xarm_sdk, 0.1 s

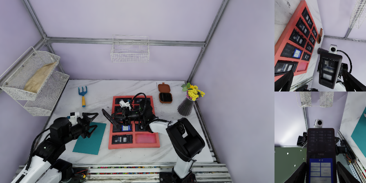R 249 64 221, -21 98 0, 0 0 -100, 54. L 235 167 210, 72 -61 -34, 29 -19 94, 92. Camera -98 -54 862, 65 0 -76, 3 -100 3
right.set_servo_cartesian([248.9, 64.1, 220.8, -90.1, 0.3, 12.2])
right.set_gripper_position(488)
left.set_servo_cartesian([234.8, 167.3, 209.8, 110.2, 2.6, 50.7])
left.set_gripper_position(822)

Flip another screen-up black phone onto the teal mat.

right.set_servo_cartesian([257.0, 81.0, 243.1, -84.7, 4.4, 12.2])
right.set_gripper_position(356)
left.set_servo_cartesian([244.7, 141.9, 251.8, 97.2, -0.5, 47.4])
left.set_gripper_position(825)
